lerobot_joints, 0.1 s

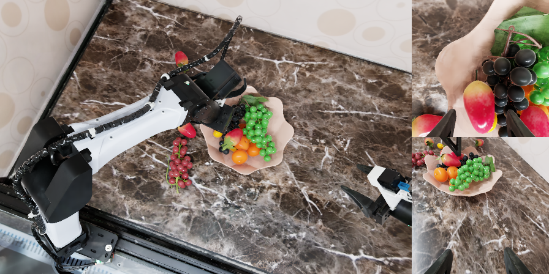R joints -20 94 62 -47 -57 -87, 340 -280 151, 39 75 -53, 92 -37 14, 57. L joints -29 119 91 -44 3 -22, 405 64 79, 27 -21 -94, -17 -97 17, 54. Camera 156 14 748, 27 9 -96, 33 -94 0
{"right_j1.pos": -20.0, "right_j2.pos": 93.8, "right_j3.pos": 62.1, "right_j4.pos": -47.1, "right_j5.pos": -57.2, "right_j6.pos": -86.6, "right_grip.pos": 61, "left_j1.pos": -28.6, "left_j2.pos": 118.5, "left_j3.pos": 91.5, "left_j4.pos": -43.7, "left_j5.pos": 2.9, "left_j6.pos": -21.6, "left_grip.pos": 57}

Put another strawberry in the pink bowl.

{"right_j1.pos": -20.0, "right_j2.pos": 93.8, "right_j3.pos": 62.1, "right_j4.pos": -47.1, "right_j5.pos": -57.2, "right_j6.pos": -86.6, "right_grip.pos": 61, "left_j1.pos": -27.7, "left_j2.pos": 117.8, "left_j3.pos": 99.0, "left_j4.pos": -52.5, "left_j5.pos": 2.0, "left_j6.pos": -22.0, "left_grip.pos": 58}
